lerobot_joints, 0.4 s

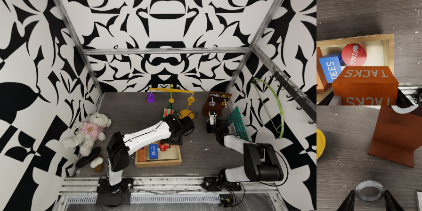R joints 0 82 29 15 1 -10, 369 -311 81, 79 -3 -62, 8 -98 15, 40. L joints -61 108 101 -76 -10 -57, 196 -12 170, 17 0 -98, -6 -100 -1, 66. Camera -123 63 903, 62 -1 -78, -1 -100 0
{"right_j1.pos": -0.1, "right_j2.pos": 82.1, "right_j3.pos": 29.0, "right_j4.pos": 15.2, "right_j5.pos": 1.1, "right_j6.pos": -9.9, "right_grip.pos": 45, "left_j1.pos": -61.3, "left_j2.pos": 108.1, "left_j3.pos": 100.8, "left_j4.pos": -76.2, "left_j5.pos": -10.2, "left_j6.pos": -57.3, "left_grip.pos": 74}

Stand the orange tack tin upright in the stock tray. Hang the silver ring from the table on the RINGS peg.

{"right_j1.pos": 0.9, "right_j2.pos": 83.7, "right_j3.pos": 23.1, "right_j4.pos": 43.0, "right_j5.pos": 6.1, "right_j6.pos": -4.5, "right_grip.pos": 38, "left_j1.pos": -68.6, "left_j2.pos": 102.9, "left_j3.pos": 89.4, "left_j4.pos": -71.3, "left_j5.pos": -11.4, "left_j6.pos": -71.0, "left_grip.pos": 62}
